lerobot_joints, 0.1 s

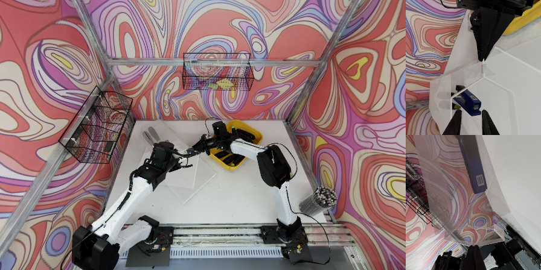R joints 34 128 95 1 -59 90, 382 124 159, -11 96 -27, -44 -29 -85, 2. L joints -24 59 49 -27 -7 52, 311 192 214, 77 -20 -60, -63 -40 -67, 21. Camera -137 73 892, 64 -1 -77, -1 -100 0
{"right_j1.pos": 34.1, "right_j2.pos": 127.6, "right_j3.pos": 94.7, "right_j4.pos": 1.0, "right_j5.pos": -58.8, "right_j6.pos": 89.9, "right_grip.pos": 2, "left_j1.pos": -24.3, "left_j2.pos": 59.4, "left_j3.pos": 48.9, "left_j4.pos": -26.5, "left_j5.pos": -7.2, "left_j6.pos": 52.1, "left_grip.pos": 24}

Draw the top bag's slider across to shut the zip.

{"right_j1.pos": 34.1, "right_j2.pos": 127.4, "right_j3.pos": 94.4, "right_j4.pos": 1.6, "right_j5.pos": -59.5, "right_j6.pos": 89.9, "right_grip.pos": 0, "left_j1.pos": -38.7, "left_j2.pos": 68.1, "left_j3.pos": 45.7, "left_j4.pos": -15.2, "left_j5.pos": -32.9, "left_j6.pos": 47.9, "left_grip.pos": 24}
